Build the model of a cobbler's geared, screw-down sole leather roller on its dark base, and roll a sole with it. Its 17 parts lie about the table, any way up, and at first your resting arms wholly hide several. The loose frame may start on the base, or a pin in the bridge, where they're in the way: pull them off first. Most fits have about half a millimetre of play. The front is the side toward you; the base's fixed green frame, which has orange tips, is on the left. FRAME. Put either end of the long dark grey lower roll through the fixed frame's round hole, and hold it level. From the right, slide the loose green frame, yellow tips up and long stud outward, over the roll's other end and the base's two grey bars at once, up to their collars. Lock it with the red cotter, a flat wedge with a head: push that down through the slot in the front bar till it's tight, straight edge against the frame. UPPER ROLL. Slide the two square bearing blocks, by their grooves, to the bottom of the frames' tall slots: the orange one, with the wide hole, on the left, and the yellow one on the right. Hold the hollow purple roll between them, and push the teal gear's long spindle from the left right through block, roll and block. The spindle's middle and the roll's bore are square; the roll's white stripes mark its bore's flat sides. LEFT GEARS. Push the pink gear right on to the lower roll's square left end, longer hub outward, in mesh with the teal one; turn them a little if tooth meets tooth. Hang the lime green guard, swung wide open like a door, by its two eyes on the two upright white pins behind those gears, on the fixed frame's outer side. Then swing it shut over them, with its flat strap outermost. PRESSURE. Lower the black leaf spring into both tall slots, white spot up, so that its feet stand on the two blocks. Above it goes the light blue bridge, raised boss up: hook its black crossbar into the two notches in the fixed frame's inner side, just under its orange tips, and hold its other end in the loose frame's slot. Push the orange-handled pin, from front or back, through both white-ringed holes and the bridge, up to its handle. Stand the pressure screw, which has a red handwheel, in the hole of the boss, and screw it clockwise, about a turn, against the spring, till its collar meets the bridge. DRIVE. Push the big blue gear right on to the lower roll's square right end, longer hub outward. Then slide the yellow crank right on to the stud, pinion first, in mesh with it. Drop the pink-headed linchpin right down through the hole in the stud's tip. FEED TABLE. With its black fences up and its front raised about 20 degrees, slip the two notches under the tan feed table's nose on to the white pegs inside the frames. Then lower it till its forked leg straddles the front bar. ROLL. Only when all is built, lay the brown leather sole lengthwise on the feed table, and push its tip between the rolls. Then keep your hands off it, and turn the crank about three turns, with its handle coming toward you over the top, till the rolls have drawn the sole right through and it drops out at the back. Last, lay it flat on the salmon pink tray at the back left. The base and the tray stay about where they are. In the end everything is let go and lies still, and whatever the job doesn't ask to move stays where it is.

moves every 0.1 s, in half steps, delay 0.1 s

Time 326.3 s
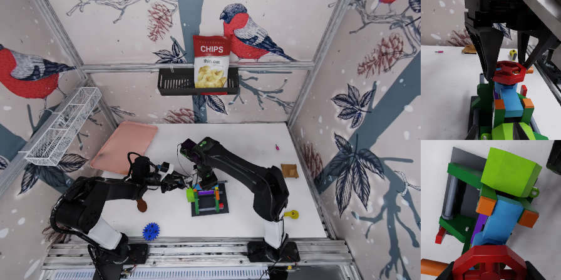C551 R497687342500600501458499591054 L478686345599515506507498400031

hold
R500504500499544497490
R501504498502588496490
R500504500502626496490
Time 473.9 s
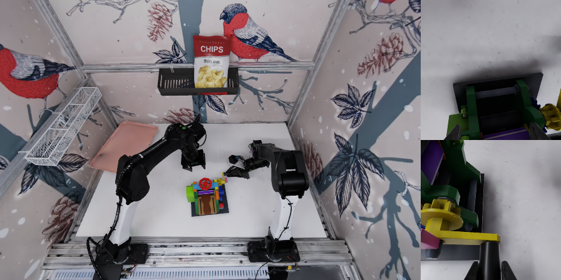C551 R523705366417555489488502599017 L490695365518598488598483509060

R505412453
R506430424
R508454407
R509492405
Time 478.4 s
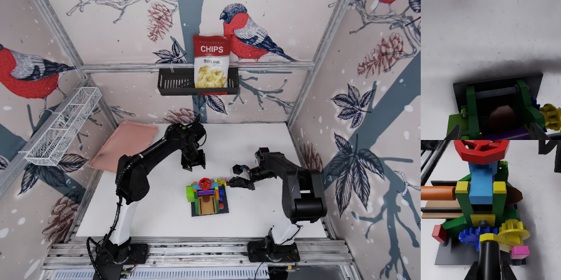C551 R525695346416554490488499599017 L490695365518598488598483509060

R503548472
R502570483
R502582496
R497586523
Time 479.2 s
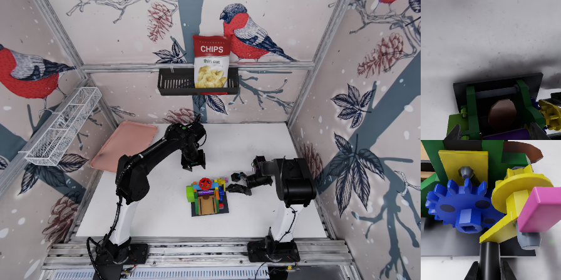C551 R524715351416554492488497599017 L490695365518598488598483509060

R491474586492502498490
R494446562488502496490
R496430546488502498490
R500414518489502499490
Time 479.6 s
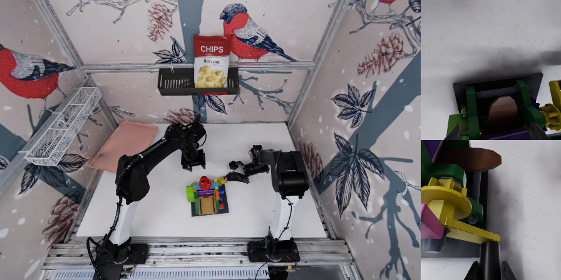C551 R523710364417554491487496599017 L490695365518598488598483509060

R502404496491504500490
R503402465
R505392439
R508420407494500503490
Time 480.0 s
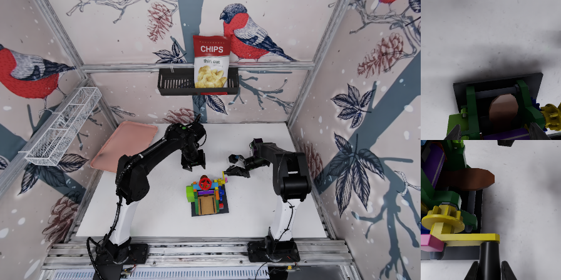C551 R523700365418556492488496599017 L490695365518598488598483509060

R510460387486500504490
R510506387485500503490
R511540390483500502490
R507574418484498501490
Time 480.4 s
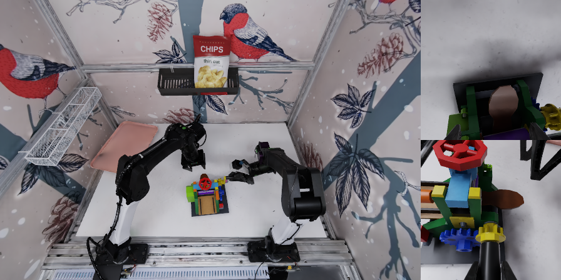C551 R524693350417555493489495599017 L490695365518598488598483509060

R505590453491500500490
R499586497
R494588520
R490574549
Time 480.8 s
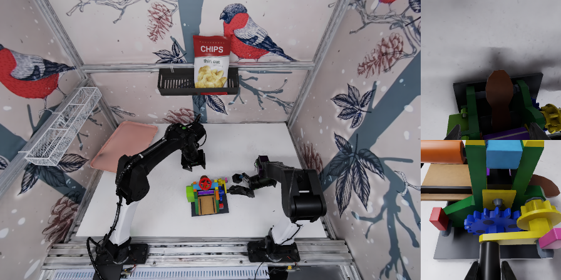C551 R525707343418556491488498599017 L490695365518598488598483509060

R489560569
R490528570
R492506562494500499490
R495498531492500498490
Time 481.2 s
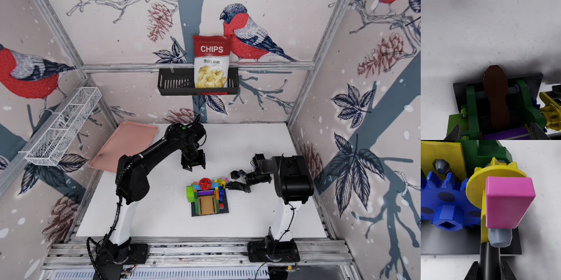C551 R524715355416554493488495599017 L490695365518598488598483509060

R498500508488500498490
R498506490485500499490
R498506490484500501490
R497506492485500499490
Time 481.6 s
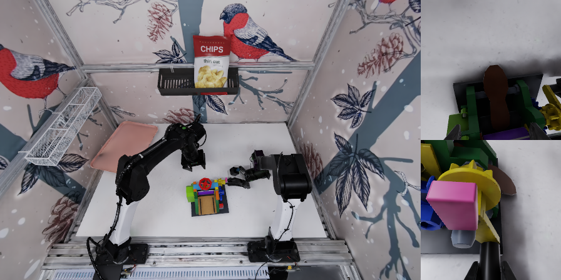C551 R524714358417555493488493599017 L490695365518598488598483509060

R499504493487500500490
R498504495489500499490
R498504495493500501490
R499504497
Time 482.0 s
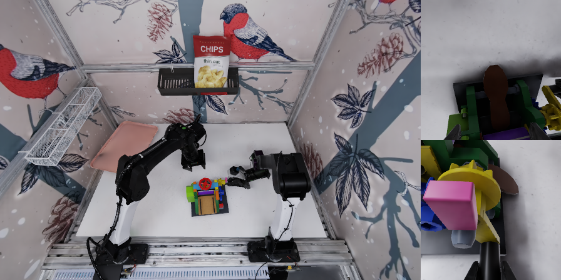C551 R524715357417554491488498599017 L490695365518598488598483509060

hold
hold
hold
hold
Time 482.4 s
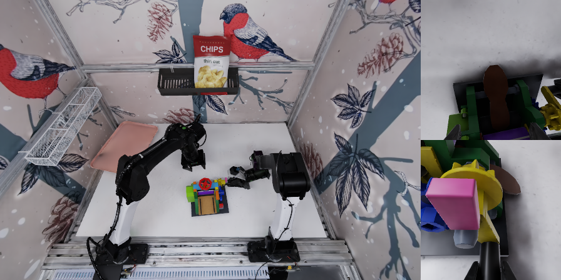C551 R524715357416554490488500599017 L490695365518598488598483509060

R502502501500500500517 L513522498497502510500
R502500501500500500517 L524544497497502519500
R502500501500500500514 L536580492496500529500
R500492504 L537606481495500540500
R512480507 L521602482496498534500
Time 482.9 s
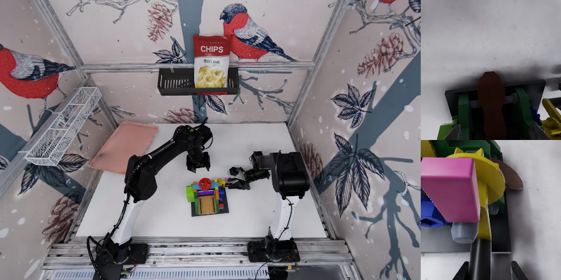C551 R524716357417555489488501599032 L495702365511599487599490507060

R526472507 L506588489500496525500
R537466504 L490564497502494513500
R544464498 L487554507505494507500
R542446493 L494546508505494503500
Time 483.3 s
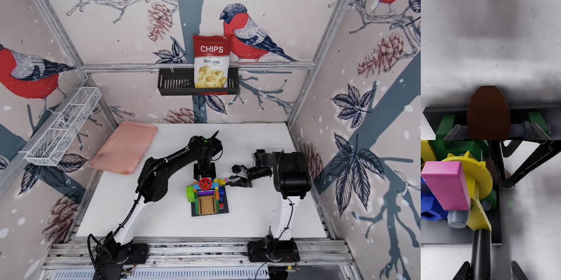C551 R528714359417555491488499599032 L498716361498599484600503506060

R540430489 L497534510506496501500
R528422485 L499522511504496500500
R519418481 L498512508
R507436479 L494508506
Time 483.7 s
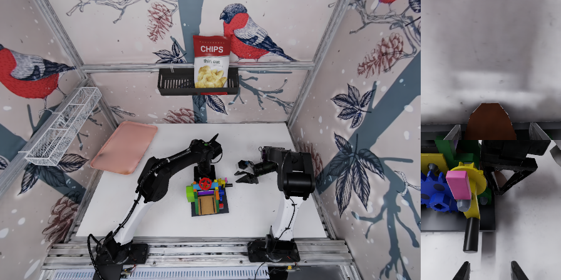C551 R533707361417555491489499599032 L498721361498599485600503507060

R503454481 L494508503
R504474484 L492508503
R504480488 L492508503
R505480491 L493508501
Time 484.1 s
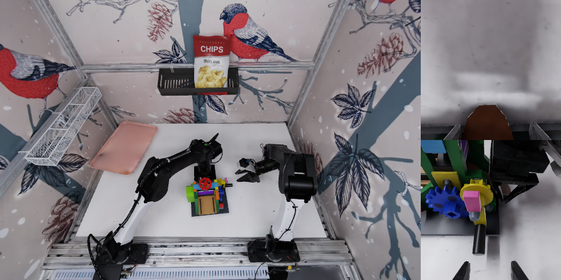C551 R534702359417554489487500599032 L498721362499599485600502507060

R504480493 L493506501
R503482495 L495504502
R501486498 L495502502
R499492497
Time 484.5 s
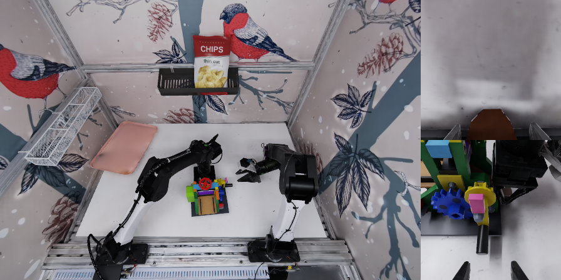C551 R534700358417554489487500599032 L498722362498599485600503508060

hold
hold
hold
L498498499500500500488
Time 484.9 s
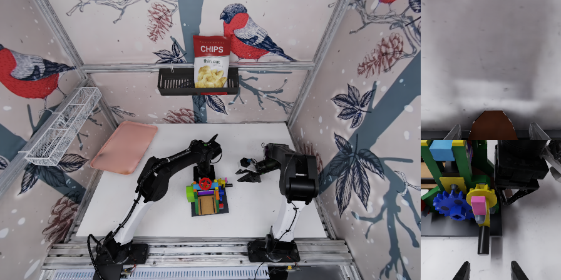C551 R534700358417554489487500599032 L497722362498599486600504508060

L496498500500500500488
L497498501500500500460
L498496504501500498460
L500494504503500499460
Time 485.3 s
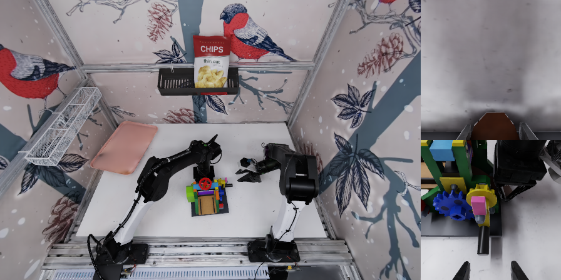C551 R534700358417554489487500599032 L497723362497599485600504509042

L501494503503500499460
L501492503501500498460
L502492501
L502492501
L502492501
L502492501
L502492501
L502494501
L502494501
L502494501
L502494501
L502494501
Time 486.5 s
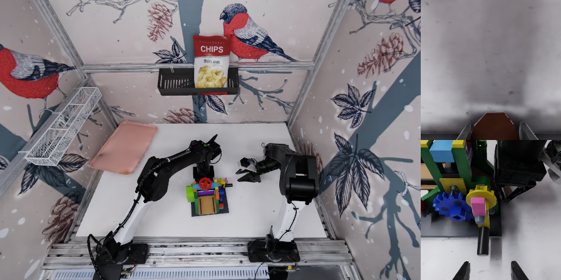C551 R534700358416554489487500599032 L496723362497599485600504509042

L502494501
L502494501
L503494499
L503494499
L503494499
L503494499
L503496499
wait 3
L500496513
L498494526
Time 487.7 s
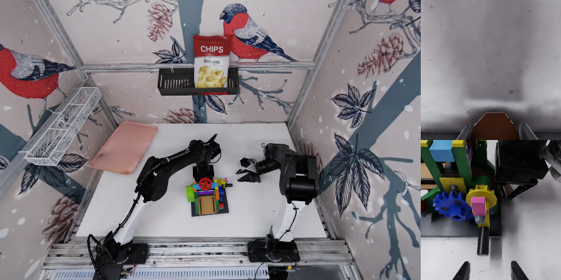C551 R534700358416554489487500599032 L496722362498599486600504509042

L496492538
L489504537
L460520533494500508490
L434530531494498508490
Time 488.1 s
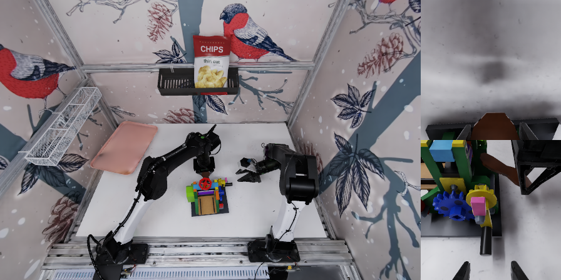C551 R534700358416554489487500599032 L499713371503600493599497510042

L404532533499496506490
L390522541506494501490
L380492561522496493490
L378470580531496489490
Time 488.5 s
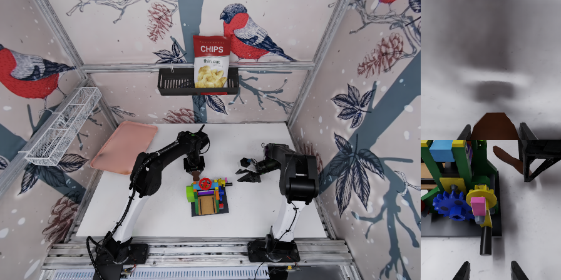C551 R534700358416554489487500599032 L483717374500599488599501514042

L374458589534498491490
L372458593531498496490
L369472589527500501490
L367484586525500504490
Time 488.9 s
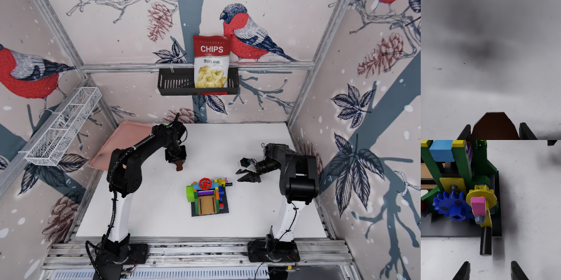C551 R534700358416554489487500599032 L462708386507600503598493520042

L363498584524500506490
L360504585527500510490
L357510583528498510490
L355516582529498513490
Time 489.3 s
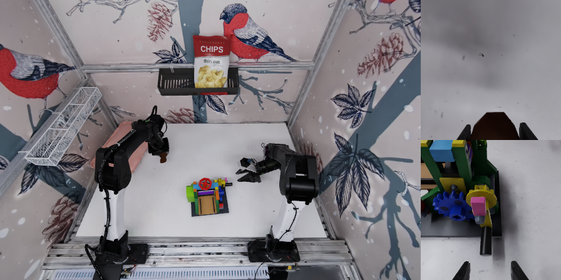C551 R534700358416554489487500599032 L439706398505599513597492525042

L350522574530496516490
L347528571529496518490
L344534560528494519490
L341532556527494521490
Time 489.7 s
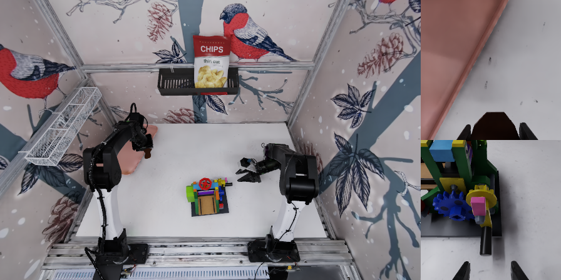C551 R534700358416554489487500599032 L414706407500597525595493529042

L337536547526494523490
L336536540525492525490
L353548531521494525490
L367556525517494523490
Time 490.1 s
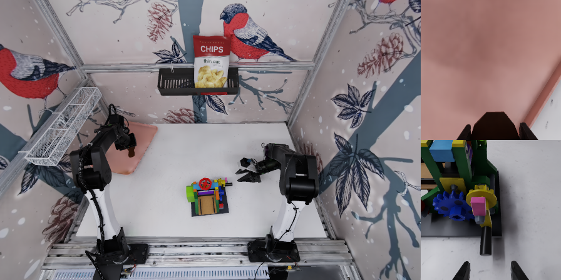C551 R534700358416554489487500599032 L389707412490593536594497535042

L414570522511498517490
L449588520505500512490
L478582516500502509490
L491568513499504506490
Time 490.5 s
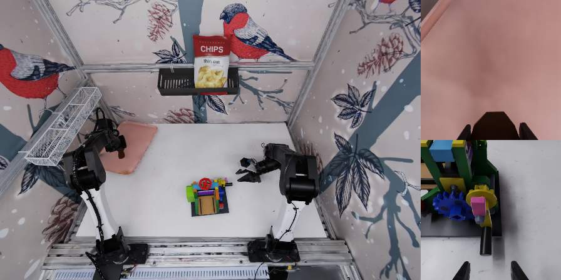C551 R534700358416554489487500599032 L375711413482589541592501538042

L494550511502502505490
L494542511
L495542509
L494538508
